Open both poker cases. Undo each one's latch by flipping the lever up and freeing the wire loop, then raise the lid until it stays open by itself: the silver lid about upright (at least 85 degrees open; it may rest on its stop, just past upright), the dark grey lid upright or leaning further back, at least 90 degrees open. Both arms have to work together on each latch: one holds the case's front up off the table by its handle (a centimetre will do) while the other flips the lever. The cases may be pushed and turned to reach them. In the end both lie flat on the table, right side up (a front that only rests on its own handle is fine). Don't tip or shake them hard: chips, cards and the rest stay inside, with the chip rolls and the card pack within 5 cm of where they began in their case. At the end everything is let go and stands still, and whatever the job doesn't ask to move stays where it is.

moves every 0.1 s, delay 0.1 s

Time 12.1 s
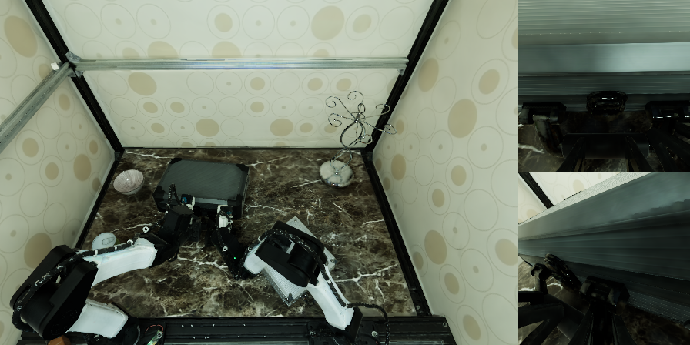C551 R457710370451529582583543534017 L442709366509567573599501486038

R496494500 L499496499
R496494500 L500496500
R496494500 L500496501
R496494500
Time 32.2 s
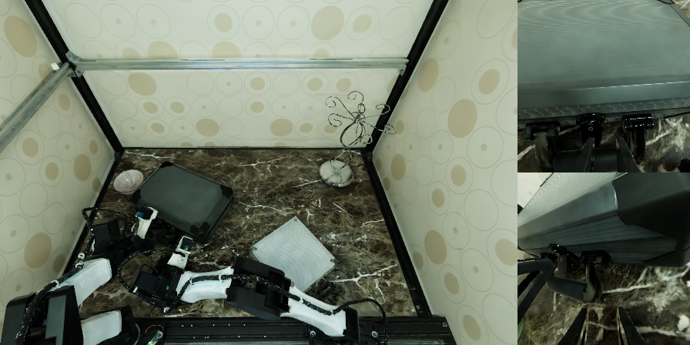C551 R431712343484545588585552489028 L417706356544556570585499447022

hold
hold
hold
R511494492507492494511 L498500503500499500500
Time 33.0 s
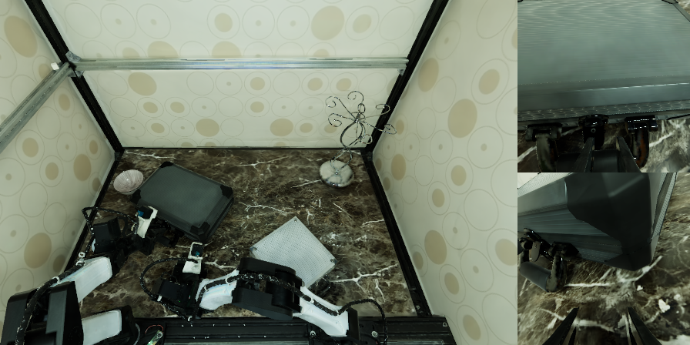C551 R447716339477539589594533510049 L416707358543555571586499448022

R535425504529470491513 L493498508502496499500
R534427513529469491519 L495498507502496499500
R536430520529468489512 L496498506502495499500
R534432523530467488518 L499500508502496499500
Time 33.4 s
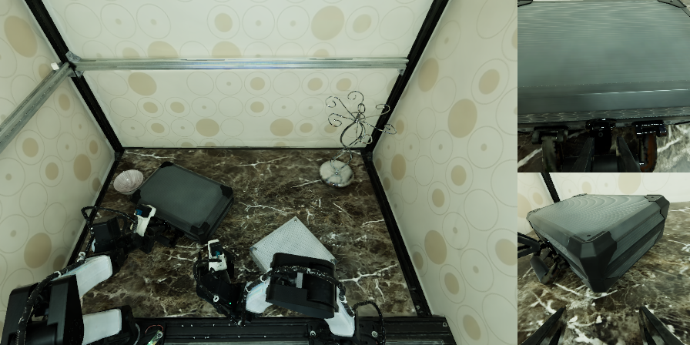C551 R465701342459525588591512540073 L415706360543553573587499450022

R531432522530465487512 L501502509501496500500
R526435523531463485511 L502505509499497500500
R525440523531461483505 L501504508499497501500
R518449526531459481500 L499502508500497501500
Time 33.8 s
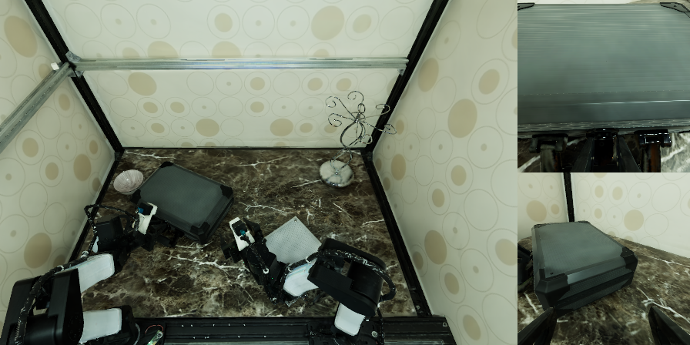C551 R481683356442511581580488559089 L416707362542553573587498451022

R512460525529457478500 L498501508501497501500
R490476529528456475500 L498501506501497501500
R472482532527456475500 L498501505
R458496522519464482500 L498500505
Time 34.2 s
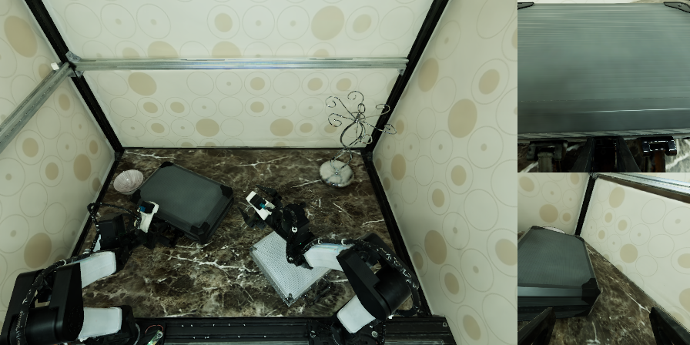C551 R488670375424504565557455569089 L416708363542553574587499451022

R455513509510473487500 L498501504
R468517494503482492500 L498501503
R479509490502488496500 L499500503
R488500489502492498500 L499499503500498501495
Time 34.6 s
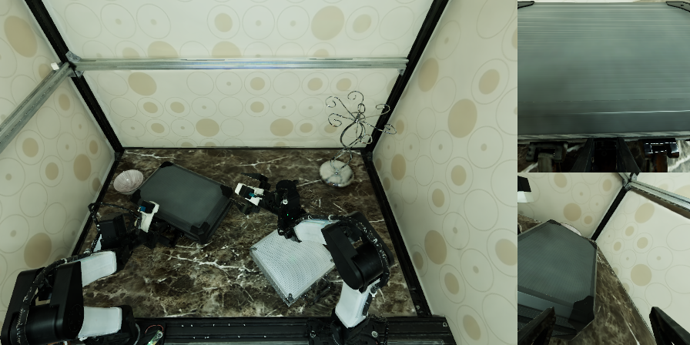C551 R479674379415510551538446575089 L416708363541553574588499452022

R490496491503493500500 L499499503500498501495
R491496492502494500500 L499499503501499500492
R491495492502494500500 L500498502501500500492
R492496493502495500500 L501498502501500500494
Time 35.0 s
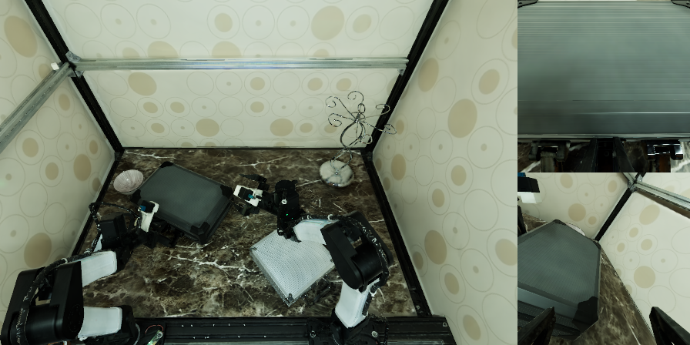C551 R478674378413509549536444575089 L416709364540554574588499453012

R495498495501497500500 L500498502501500500495
R498499498 L499498502501500500495
L499498502501500500495
L499498502501500500495
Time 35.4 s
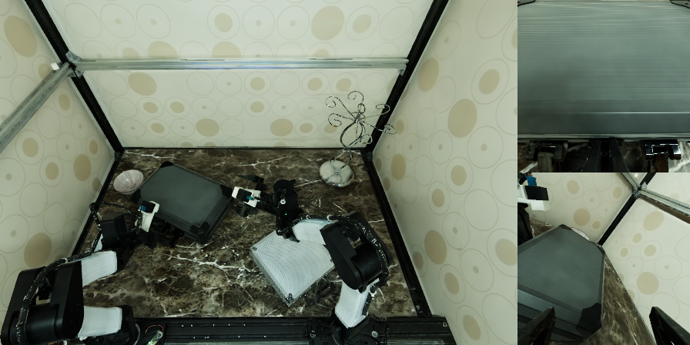C551 R477673377412509546533443575089 L416709364540554574588499453009

L499498502501500500506
L499495502
L499492502
L500488503
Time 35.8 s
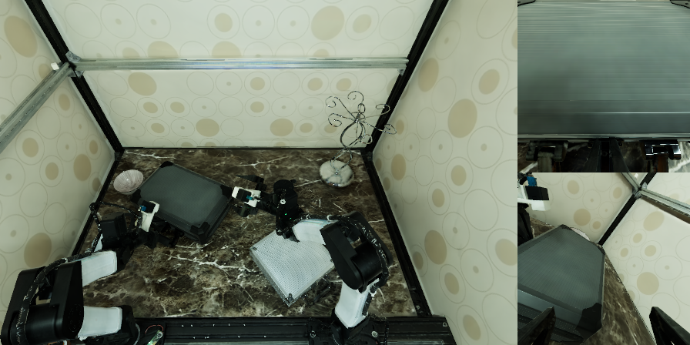C551 R477673377412509546533444575089 L416709364540554574588499453009

L500483503500500501500
L500481503
L500480503
L500483503503500500500
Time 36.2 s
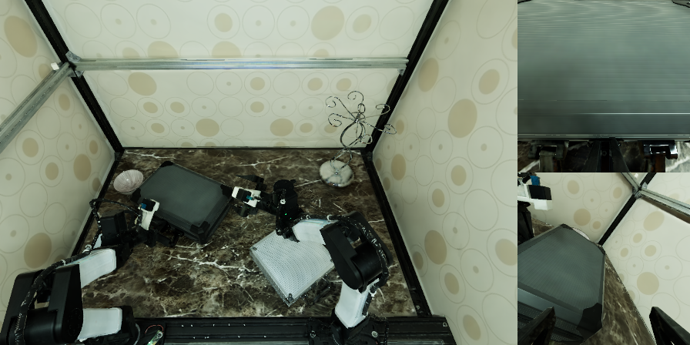C551 R477673377412509546533444575089 L416707364539557572589498454009

L500485503504501500500
L500486503504501500500
L500486503505501500500
L500486503505501500500
L500486503505501500500
L500486503504501500500
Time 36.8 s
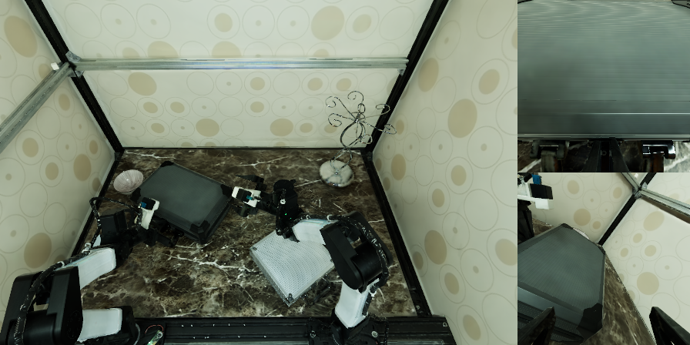C551 R477673377412509546533444575089 L416706364539557572589497454009

L501488502504501500500
L501491502504501500500
L501495502503501500500
L501497501
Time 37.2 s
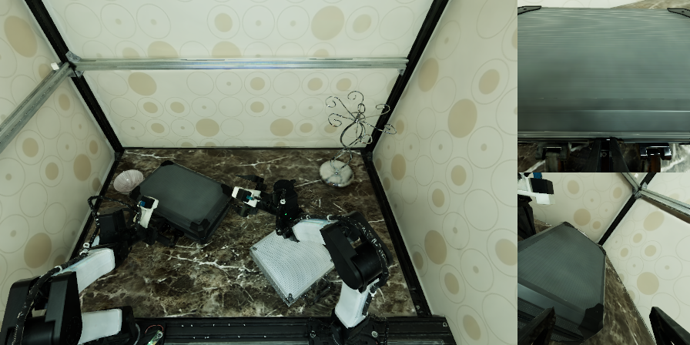C551 R477673377412509546533444575089 L416704364539555573589498454009

L501498501
L501498501
R497500503500499500500 L501490503
R494500506 L502483504501501501500
R492501509500498500500 L503473506
R491507509 L504466509499501501500
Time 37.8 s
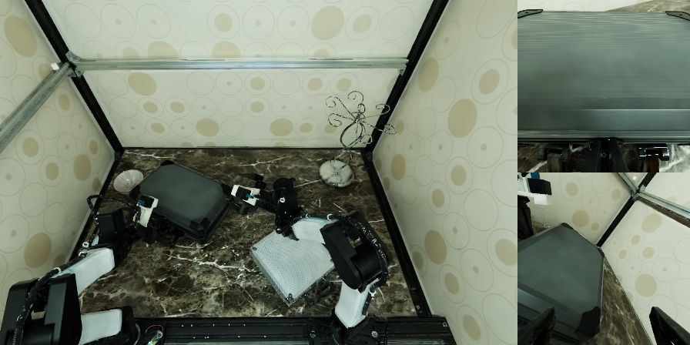C551 R476671378412507546534442574089 L416701365540555574589499454009

R493510505498498499500 L505461512498500502500
R496510501497498499500 L507460514497500502500
R497508498 L508461516496499502500
R498506498 L509465516494498502500
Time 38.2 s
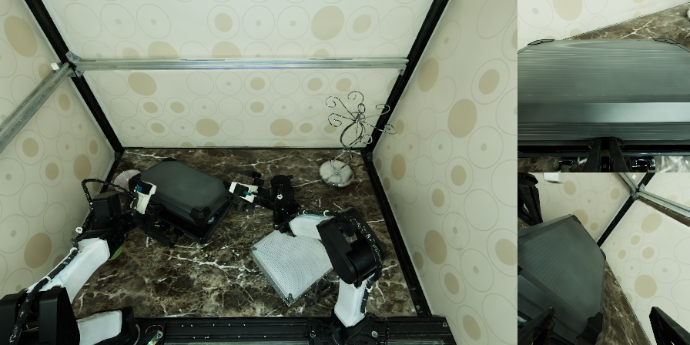C551 R475672380411508546534443575089 L419685370540553574588501452009

R498506498 L510470517491498502500
R498506498 L510475518490497502500
R498506498 L511478520490497502500
R498505499 L511479522491497502500
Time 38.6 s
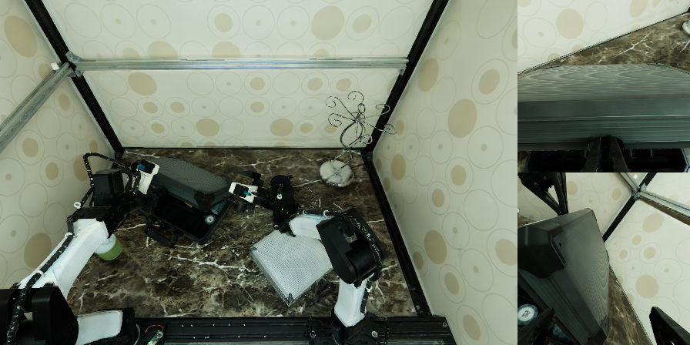C551 R474673380411509545533444576089 L423673378539556573587502451009

R499502499 L511482522491497502500
L511484522492497502500
R496500501 L509489518493497502500
R492500503 L508492516494497502500
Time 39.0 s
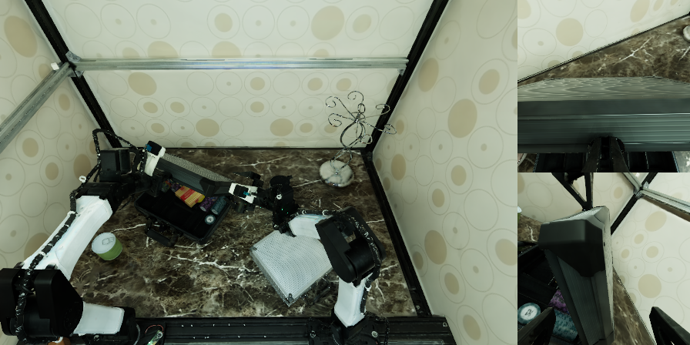C551 R474674380411509544532444576089 L427665386538560570587501451009

R486501506 L505497510496498501500
R483502509 L503500506497498501500
R481503511 L501502503497498500500
R482503512 L501502503498498500500
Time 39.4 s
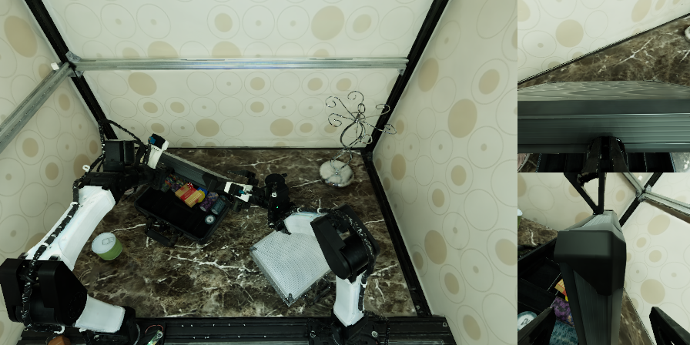C551 R467673382409508542530444577089 L428664387538562569588501452009

R484503512 L501502503498498500500
R486504511500503499500 L501503503498498500500
R489503510500503499500 L501503503498498500500
R492503509500503499500 L500503502
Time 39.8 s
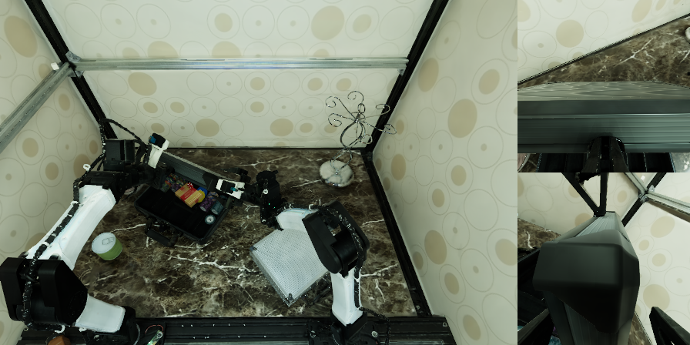C551 R463674384409508541530444577089 L428663388537562569588501452009

R496503507500503499500 L500504500
R499502505500503500500 L499505500
R501503503500503500495 L499505499
R501502503500503500495 L499505499
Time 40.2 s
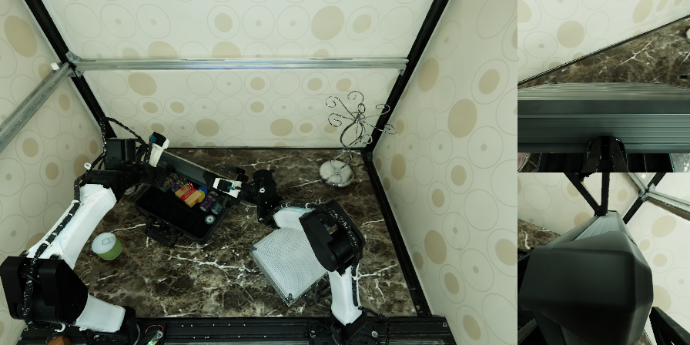C551 R461674385410509542530444577087 L428663388537562569588501453009

R501502503500503500492 L499505499
R501502503500502500492 L499505499
R501501502500502500492 L499505499
R501501502500501500492 L499505499
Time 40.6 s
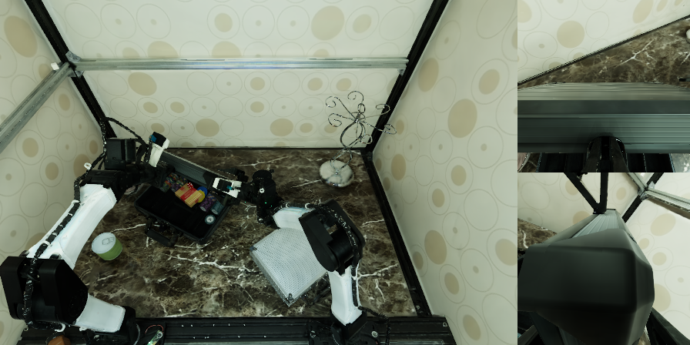C551 R462675385410509543531444577076 L428663388537562569588501453009

R501499501501501500492 L499504499
R500499500501500500492 L499504499
R500499500501500500492 L499504499
R500499499501500500492 L499504499
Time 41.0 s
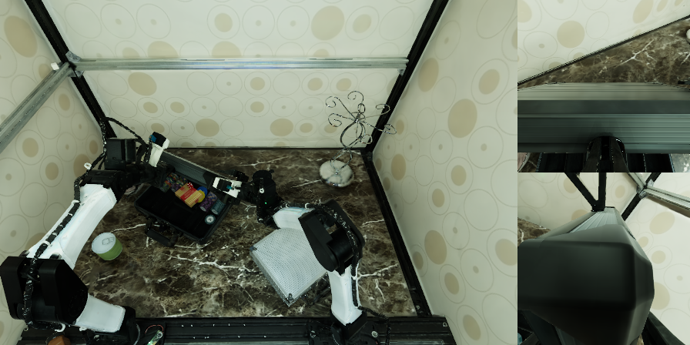C551 R462675386411509544532444577065 L428663388537562569588500453009

R500499499501500500492 L499504499
R500499499501500500492 L499504499
R500499499500500500492 L499504499
R500500499500500500492 L499504499
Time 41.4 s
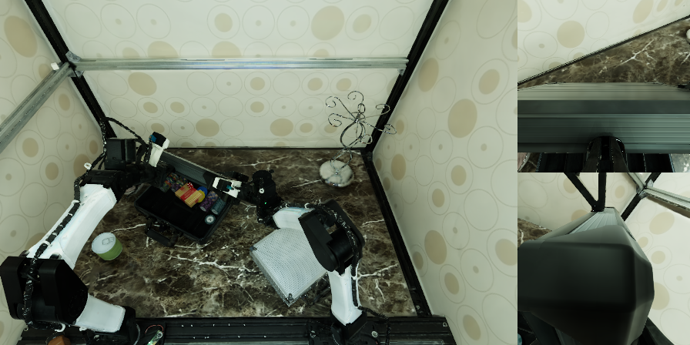C551 R461675386411509544532444577054 L428663388537562569588500453009

R501499500500500500492 L499504499
R502499501501500500492 L499504499
R502499501501500500495 L499504499
R502499501501500500495 L499504499
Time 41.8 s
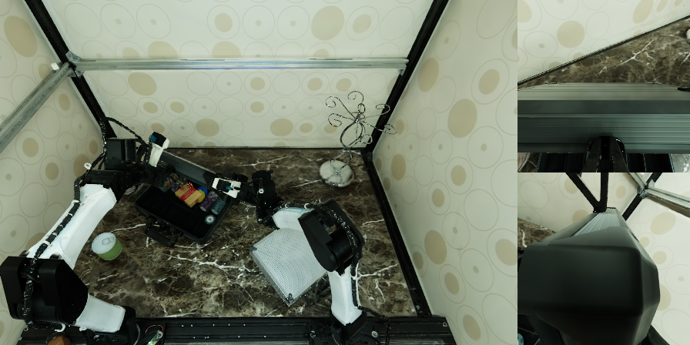C551 R461675385410509544532444577052 L428663388537562569588500453009

R502499501501500500506 L499504499
L500504499
L500504499
L499504499
L499504499
L500504499
L500504499
L500504499
L499503499
L499504499
L500503499
L500503499
L500503499
L500503499
L499503499499500500516
L499503499499500500516
